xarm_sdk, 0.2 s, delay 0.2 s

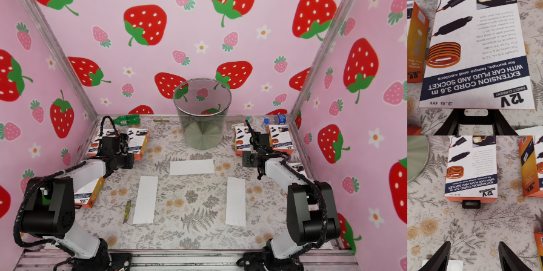R 393 -279 99, 58 -2 -81, -4 -100 -1, 61. L 407 288 78, 60 -3 -80, -8 -100 -3, 38. Camera -116 -57 885, 63 0 -77, -1 -100 0
right.set_servo_cartesian([393.1, -279.0, 98.7, -179.4, -35.6, -2.6])
right.set_gripper_position(549)
left.set_servo_cartesian([407.4, 287.6, 78.0, -178.0, -37.0, -5.8])
left.set_gripper_position(344)

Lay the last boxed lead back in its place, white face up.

right.set_servo_cartesian([392.9, -279.1, 98.9, -179.4, -35.6, -2.7])
right.set_gripper_position(553)
left.set_servo_cartesian([418.1, 286.5, 74.1, -179.8, -39.7, -4.3])
left.set_gripper_position(234)
